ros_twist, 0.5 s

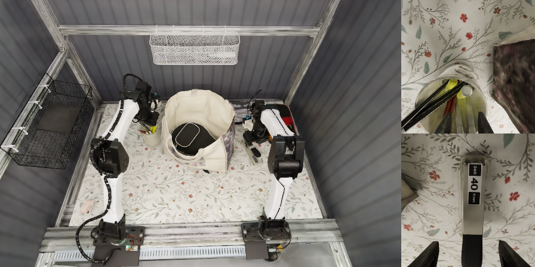R 385 -304 86, -4 0 -100, 33 -94 -1, 64. L 478 193 152, 23 -11 -97, -44 -90 0, 25. Camera -161 -16 970, 57 -3 -82, -3 -100 1

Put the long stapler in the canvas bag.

right_twist: {linear: {x: 0.000, y: -0.003, z: -0.079}, angular: {x: 0.00, y: -0.01, z: -0.02}}
right_gripper: {position: 0.053}
left_twist: {linear: {x: 0.005, y: -0.001, z: -0.020}, angular: {x: 0.05, y: -0.04, z: -0.29}}
left_gripper: {position: 0.019}
